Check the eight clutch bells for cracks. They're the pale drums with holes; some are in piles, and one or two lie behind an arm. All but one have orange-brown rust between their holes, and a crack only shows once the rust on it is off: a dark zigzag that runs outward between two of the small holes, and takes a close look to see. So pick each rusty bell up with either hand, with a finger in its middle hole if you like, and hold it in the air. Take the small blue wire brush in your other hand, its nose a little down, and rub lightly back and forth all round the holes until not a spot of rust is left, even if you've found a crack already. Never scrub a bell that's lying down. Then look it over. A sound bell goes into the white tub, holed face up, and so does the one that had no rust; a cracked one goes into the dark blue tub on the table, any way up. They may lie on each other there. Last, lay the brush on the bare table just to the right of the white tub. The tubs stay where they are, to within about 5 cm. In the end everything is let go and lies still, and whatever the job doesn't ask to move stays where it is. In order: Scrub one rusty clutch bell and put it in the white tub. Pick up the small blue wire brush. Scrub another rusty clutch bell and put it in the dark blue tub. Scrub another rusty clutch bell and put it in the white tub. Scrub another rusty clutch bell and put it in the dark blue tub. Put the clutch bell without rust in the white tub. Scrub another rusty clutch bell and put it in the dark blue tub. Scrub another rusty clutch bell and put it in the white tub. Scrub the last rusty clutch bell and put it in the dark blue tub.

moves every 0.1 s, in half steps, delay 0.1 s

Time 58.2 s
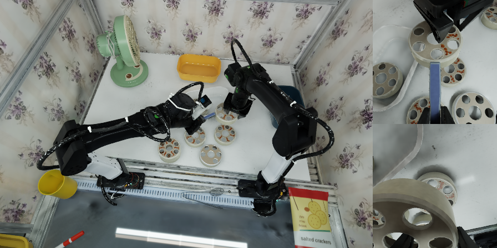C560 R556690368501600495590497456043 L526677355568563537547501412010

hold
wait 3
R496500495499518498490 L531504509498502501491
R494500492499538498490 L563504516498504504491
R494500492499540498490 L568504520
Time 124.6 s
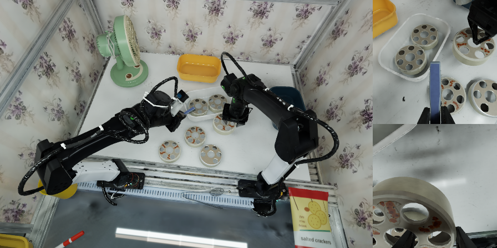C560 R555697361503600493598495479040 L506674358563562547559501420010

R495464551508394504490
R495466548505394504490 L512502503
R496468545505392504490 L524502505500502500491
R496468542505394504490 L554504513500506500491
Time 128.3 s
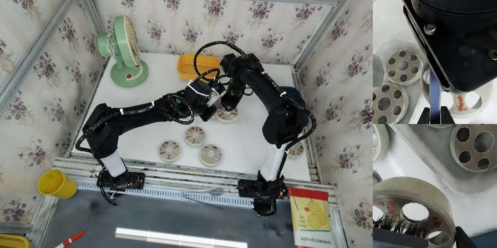C560 R554689377504600500550498586040 L539680371564565540552501414010

L500530510495498506491
L493528510493498507491
L490528510493496507491
L486504501496498505491
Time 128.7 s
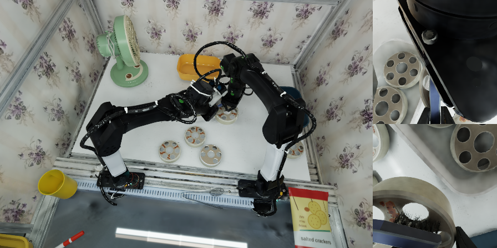C560 R554689377504600500550498587040 L541681372565565540552501414010

L484482494500498500491
L482490488498500501491
L483498483497502502491
L485516489495500506491
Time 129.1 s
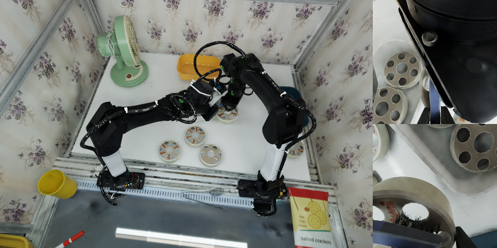C560 R554689377504600500550498587040 L541681372565565540552501414010

L485536496493500510491
L482534503493498510491
L483534507493496510491
L484508502496498505491
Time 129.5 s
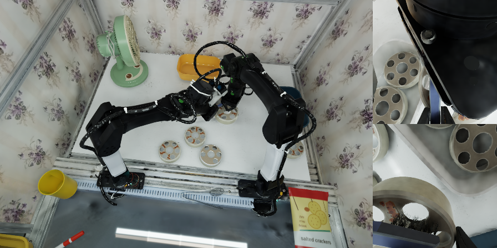C560 R554689378504600501550498587040 L541681372565565540552501414010

L485484496500500500491
L486492491
L486500483497502502491
L486516488495500506491
L485532496493500510491
L484532504493498510491
L483530510493496507491
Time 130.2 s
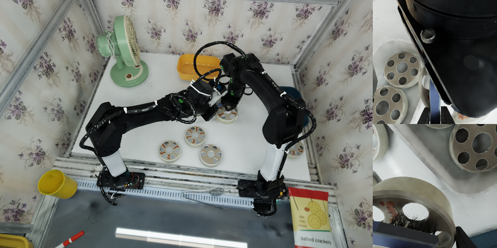C560 R554689378504600501550497587040 L541681372565565540552501414010

L485520506495498506491
L482512506496498505491
L482492503498498501491
L483472497500498497491
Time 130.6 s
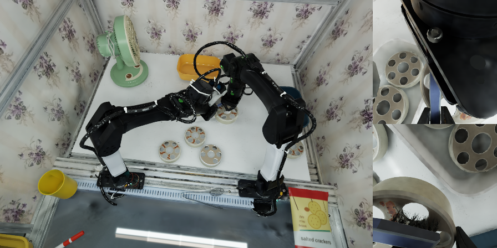C560 R554689378504600501550497587040 L540681373564565540552501415010

R500502497498502501490 L467474482
R500500497498504501490 L448474466
L455488461500502500491
L470504465497504502491
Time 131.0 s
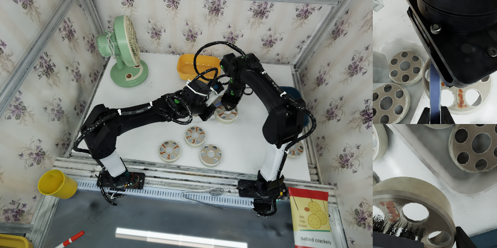C560 R554689378504600501550497587040 L537678371565563541553501415010

L488534479493504510491
L491560484491502514491
L481560491491500514491
L470560499489496515491
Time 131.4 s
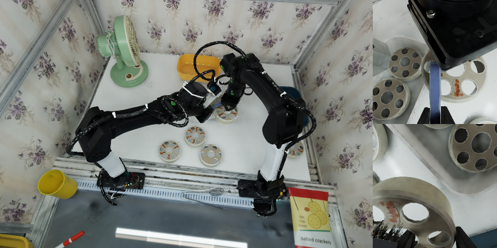C560 R554689378504600501550497586040 L535679369565564541552501415010

L460542506493494510491
L454536504493494510491
L462510498496496505491
L474480484500500500491
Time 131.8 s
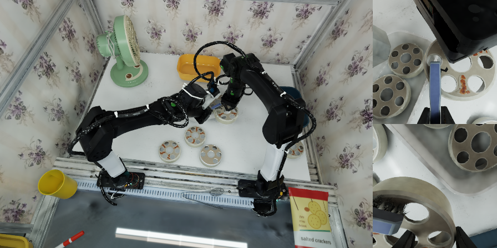C560 R554689378504600501551497586040 L534681370564565541553501415010

L495490476497504502491
L513500471497508502491
L503528483494504509491
L489546495489500513491
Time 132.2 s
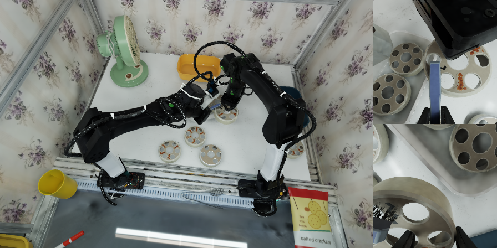C560 R554689378503600500551498586040 L533680368565564541552501415010

L470542509491494511491
L455534513493492510491
L454524508494492509491
L460514499495494506491
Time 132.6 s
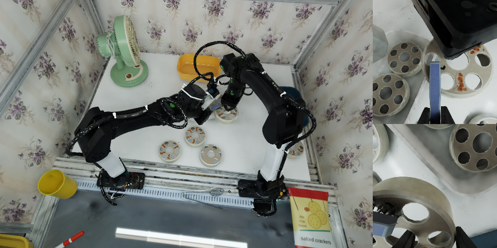C560 R554689378503600500551498586040 L533681369564565541553501415010

L469492491497498502491
L475470489502500499491
R504500499500512500490 L467472475
R506500498500524500490 L462480461500502497491
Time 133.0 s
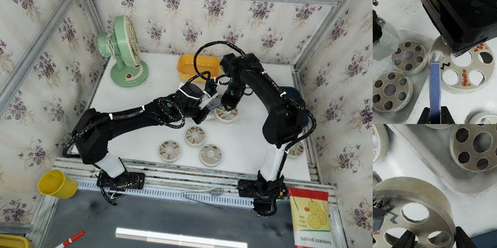C560 R554689377504600500551498586040 L531679368565564542554501416010

R508500494500532500490 L461494446500506500491
R510500493500538500490 L466506439498508501491
R511500492500540500490 L481510432498512504491
R511498492502542499490 L489510434498514504491
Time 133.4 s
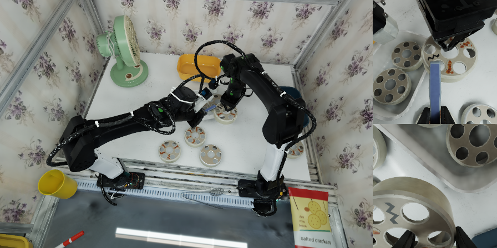C560 R554689377504600499562498579040 L527676362568561541551501414010

R510496493503530500490 L492508454498510504491
R506494495503520500490 L487510475498504504491
R506494498503512500490 L483512490
R506496501503506500490 L484512494
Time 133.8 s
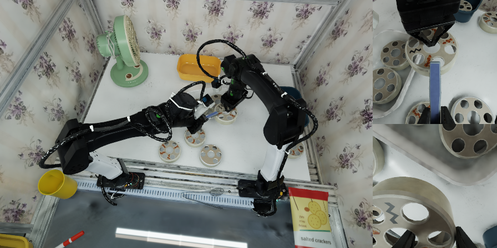C560 R554690376504600498572498570040 L528676355570561538546501411010

R506496501 L484510494
R506496501 L485510493
R503496500 L486508495
L490506497
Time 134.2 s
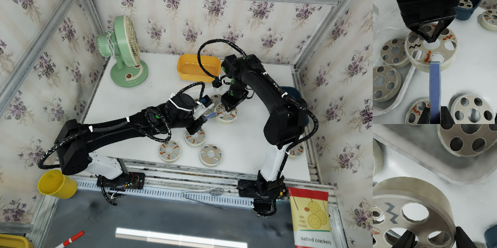C560 R555689376504600498573498568040 L527677355569562537546501411010

L494504499
hold
hold
hold
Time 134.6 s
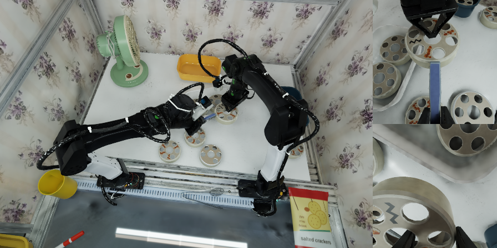C560 R555689376504600498573498568040 L526677354569563537546501411010

hold
hold
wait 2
L526500526498498501491
L550500553497496502491
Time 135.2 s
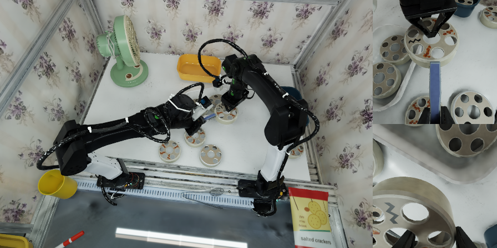C560 R555689376504600499573498568040 L526677354569563537546501411010

L559506554
L550508545497498502491
L528522522496500505491
L522530516495500506491
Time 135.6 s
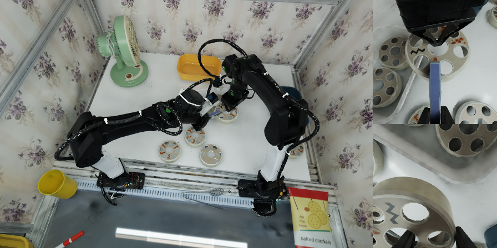C560 R555689376504600499573498568040 L532681360565566537548501412010

L506532508495500506491
L490534503495498506491
L475534496493498507491
L465534493493498507491
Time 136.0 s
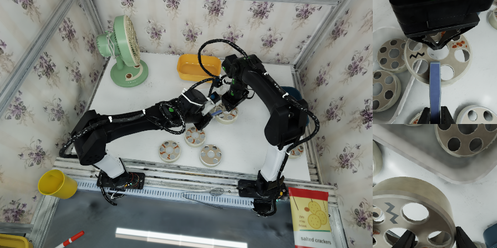C560 R555689376505600499573497568040 L534681361566566537548501412010

L475506493496498505491
L490480497500500500491
L514488502
L531496509498502501491
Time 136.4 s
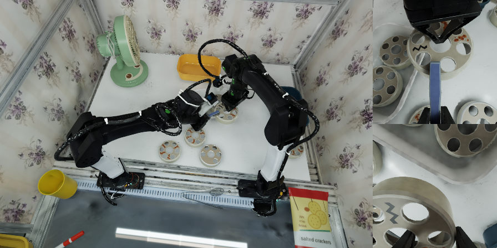C560 R555689376504600500573497568040 L531681361566566537549501413010

L524514510496502505491
L507536507494500509491
L485536496494500509491
L470532489493498507491
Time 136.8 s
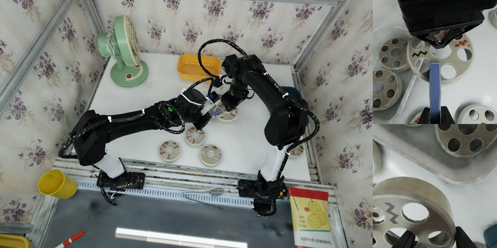C560 R555689376504600499573497568040 L533681362565566537549501413010

L471522487495498506491
L473510487496500505491
L485490493498500501491
L492468496502500496491
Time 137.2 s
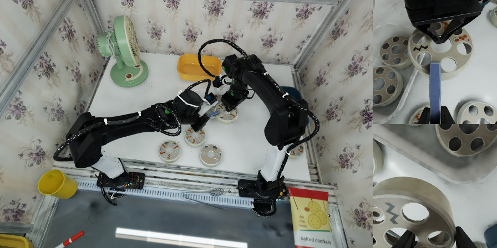C560 R555689376504600499573498568040 L530681360566565537549501413010

R507500493500538500490 L501470494
R511500485502576499490 L510474493504504495491
R514500475502608499490 L517484493
R515498469503624500490 L523488494500504497491
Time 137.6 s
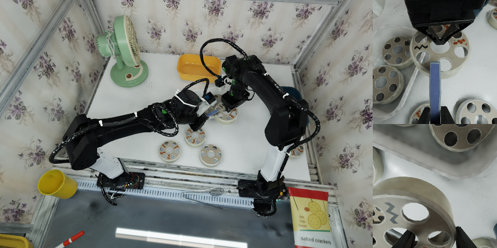C560 R556689374504600497585498553040 L529679359566565538549501413010

R507496473504632499490 L524488492500506497491
R502498476506636501490 L526488496
R495500479506636501490 L528488497
R490502480504638499490 L532492497499506498491
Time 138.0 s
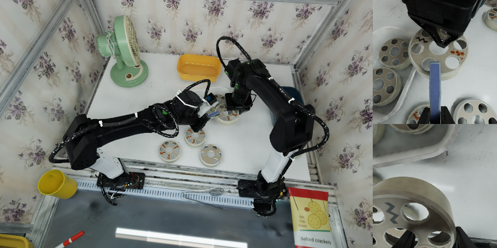C560 R557689369503600494600496494040 L531678358567564537547501412010

R488500487506610498490 L530500501
R486500495507584500490 L526508506497502502491
R493502500507554500490 L522526504495502506491
R497502507509532499490 L521540502494502509491
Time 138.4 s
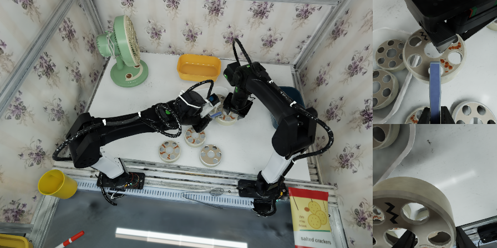C560 R555689366501600492584495446040 L533680358567565536546501411010

R498502511509516499490 L513538493494504509491
R498500514509508499490 L502532486496504508491
R496498515509504499490 L492528479496504508491
R496498515510502500490 L487530472493506507491
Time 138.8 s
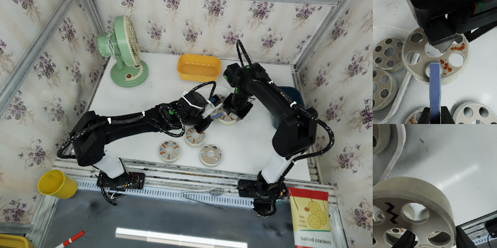C560 R555689365501600491578494438040 L534682358566566536546502411010

R496498515509500499490 L489504478497504502491
R499498513509500499490 L496478488498504497491
R501498512507500500490 L510486500497502500491
R501498509 L521496512
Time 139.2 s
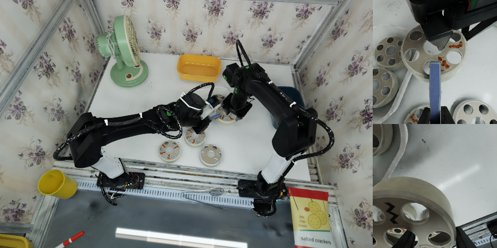C560 R555689366500600493578495438040 L532681357566566536546502411010

R504500505 L518518504494502505491
R504504499 L511542495491504509491
R505504496 L497540482491504509491
R501502494 L485538476493506510491
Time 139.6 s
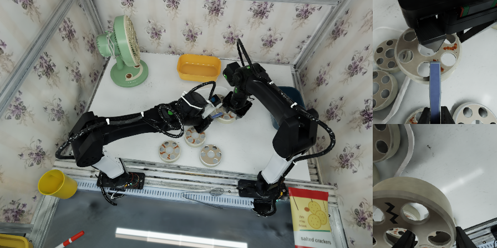C560 R555689367501600497578497437040 L534681358567565536546502411010

R501502494 L484526477495504506491
L485512479495504506491
L489492485497504500491
L495470489499502496491
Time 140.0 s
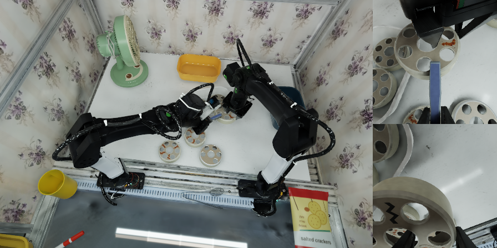C560 R555689367501600496578497437040 L533681357567565536546502411010

R504500502497476500490 L472470488501500494491
R509500509499452498490 L449476490503496493491
R507500510499456498490 L457488492
R504500509500470500490 L476500498
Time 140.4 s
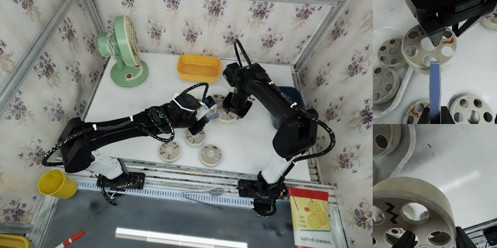C560 R555689367502600496585496447040 L528677354569562537546502411010

R503500510500484500490 L497504502
R501500509500492500490 L502508503
R500500510 L502508503
R501500509 L501508502
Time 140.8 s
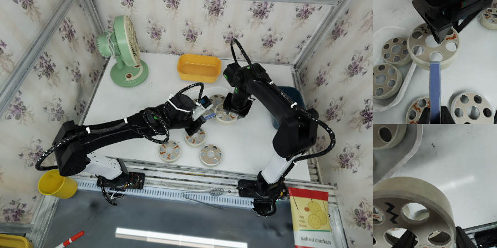C560 R555689367502600496589496455040 L526676354569562538547502412010

R501500509 L501508502
R500504507 L501508502
R501506504 L501506502
R498506501 L501504502
